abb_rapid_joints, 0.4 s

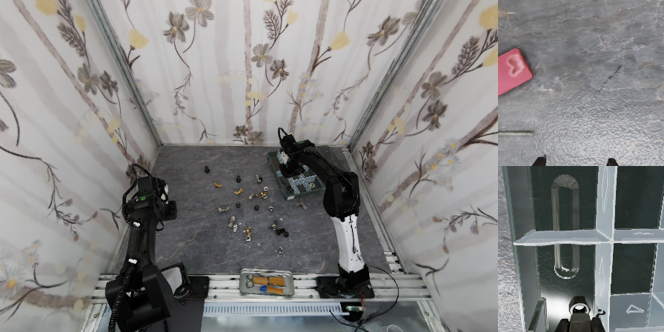R joints 20 132 120 -66 5 4, 469 -142 82, 20 -2 -98, 26 -96 8, 12. L joints 20 64 50 -55 5 8, 237 376 137, 37 5 -93, 17 -98 1, 39. Camera -130 69 884, 63 -1 -77, 0 -100 2
T_ROB_R: MoveAbsJ [20.2,132.4,119.5,-66.4,5.4,4.3], vmax, fine, tool0;
T_ROB_R: g_MoveTo 11.8;
T_ROB_L: MoveAbsJ [20.4,64.4,50.4,-54.5,5.3,7.6], vmax, fine, tool0;
T_ROB_L: g_MoveTo 39.4;

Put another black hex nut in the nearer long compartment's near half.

T_ROB_R: MoveAbsJ [20.2,139.5,120.4,-66.5,5.3,4.5], vmax, fine, tool0;
T_ROB_R: g_MoveTo 0.0;
T_ROB_L: g_MoveTo 40.1;
